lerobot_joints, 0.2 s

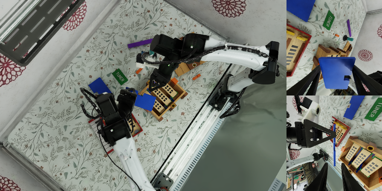R joints 22 92 84 -58 -40 24, 295 -63 236, 8 72 -69, 17 -69 -70, 31. L joints -28 102 84 -41 30 -54, 347 23 183, 17 -65 -74, 22 -71 67, 74. Camera 219 106 985, 11 -15 -98, -81 -59 0
{"right_j1.pos": 22.2, "right_j2.pos": 91.8, "right_j3.pos": 84.4, "right_j4.pos": -57.9, "right_j5.pos": -40.3, "right_j6.pos": 24.2, "right_grip.pos": 33, "left_j1.pos": -28.0, "left_j2.pos": 102.3, "left_j3.pos": 84.1, "left_j4.pos": -40.6, "left_j5.pos": 29.8, "left_j6.pos": -54.1, "left_grip.pos": 80}

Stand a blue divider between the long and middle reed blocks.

{"right_j1.pos": 22.2, "right_j2.pos": 91.8, "right_j3.pos": 84.4, "right_j4.pos": -57.9, "right_j5.pos": -40.3, "right_j6.pos": 24.2, "right_grip.pos": 33, "left_j1.pos": -28.1, "left_j2.pos": 102.3, "left_j3.pos": 84.6, "left_j4.pos": -38.0, "left_j5.pos": 30.9, "left_j6.pos": -53.7, "left_grip.pos": 68}
